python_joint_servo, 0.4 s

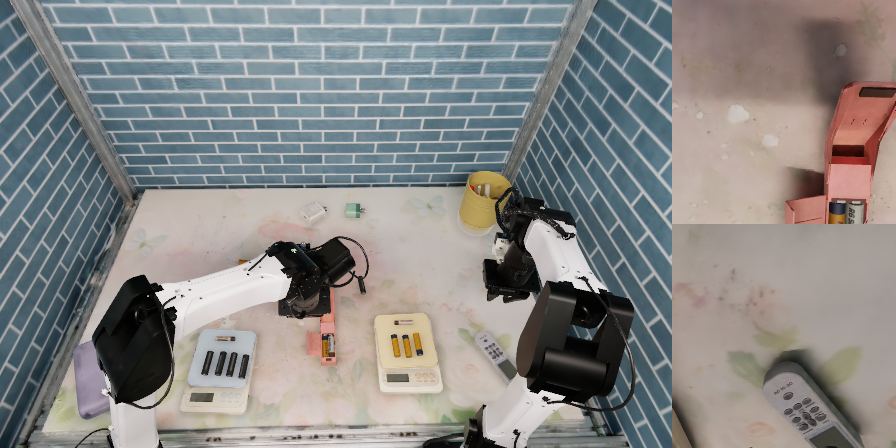R joints -18 95 77 -70 0 -7, 288 -396 132, 2 -1 -100, -17 -98 1, 30. L joints -52 110 88 -58 -16 -53, 284 18 115, 32 4 -95, 4 -100 -3, 29. Camera -143 -31 866, 66 -2 -75, -3 -100 1
right.servo_j([-0.309, 1.655, 1.342, -1.225, 0.007, -0.129])
right.gripper.move(0.030)
left.servo_j([-0.909, 1.915, 1.536, -1.015, -0.284, -0.917])
left.gripper.move(0.029)

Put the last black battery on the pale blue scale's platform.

right.servo_j([-0.304, 1.676, 1.368, -1.259, 0.006, -0.132])
left.servo_j([-0.960, 2.109, 1.823, -1.064, -0.382, -0.986])
left.gripper.move(0.030)
